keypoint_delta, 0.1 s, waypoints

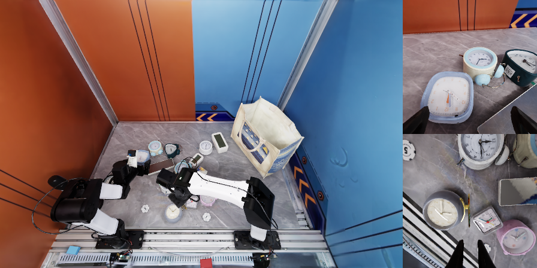R -92 771 270, -14 98 12, 66 0 75, 18. L -341 819 495, 16 40 90, 99 -2 -16, 94. Camera 901, 0 76 65, 100 0 0

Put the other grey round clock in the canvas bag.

R498523501497500496503501503 L500500500
